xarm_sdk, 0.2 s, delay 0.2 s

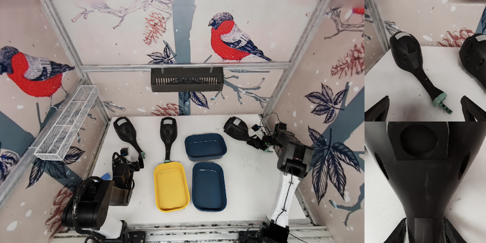R 531 -401 17, 46 60 -65, 78 -62 -2, 45. L 370 317 119, 97 9 -21, 9 -100 -1, 91. Camera -93 43 896, 67 0 -74, -1 -100 0
right.set_servo_cartesian([531.1, -401.3, 16.9, -177.9, -49.4, 49.9])
right.set_gripper_position(418)
left.set_servo_cartesian([370.3, 316.5, 119.3, -177.3, -77.8, 2.8])
left.set_gripper_position(850)

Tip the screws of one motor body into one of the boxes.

right.set_servo_cartesian([525.0, -386.4, 59.6, -174.8, -51.5, 45.9])
right.set_gripper_position(0)
left.set_servo_cartesian([370.3, 316.5, 119.4, -177.3, -77.9, 2.8])
